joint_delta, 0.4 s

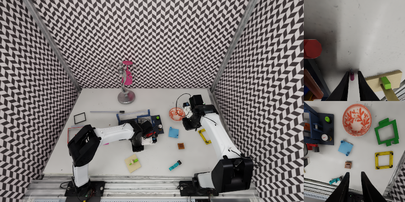R joints 6 80 72 -67 -3 -8, 288 -266 166, 25 8 -96, 25 -97 -1, 28. L joints -52 112 75 -54 -1 27, 218 30 17, -1 1 -100, -98 -19 1, 20. Camera -107 -60 880, 63 0 -77, 0 -100 -1

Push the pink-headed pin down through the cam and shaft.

R500500500500500500499 L498470566403500503499
